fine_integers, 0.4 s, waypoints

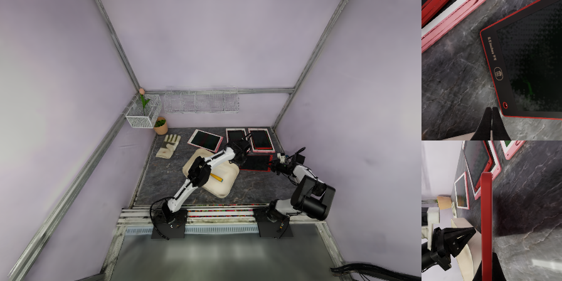R 294 -326 114, 59 60 -54, -28 -48 -83, 5. L 339 -155 72, 21 -31 -93, -65 -75 10, 0. Camera -110 62 879, 63 -1 -78, -1 -100 0
29415,-32639,11361,-20794,6887,-5324,485,33943,-15508,7171,27045,-9854,4583,0

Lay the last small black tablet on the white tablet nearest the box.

29438,-32526,14322,-18742,6414,-5386,40,34184,-11698,12402,26930,-9891,4836,0
